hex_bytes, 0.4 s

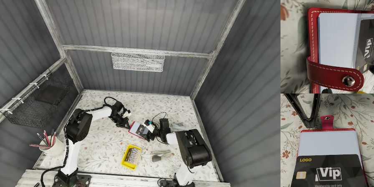R 56 805 403, -77 50 38, 45 2 89, 84. L -66 813 429, 66 72 -22, 65 -70 -30, 0. Camera 843, 2 71 70, 100 -3 0

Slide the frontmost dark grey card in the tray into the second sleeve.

7DC8088088008008002457FD7C88407EE7FF7F9FFF
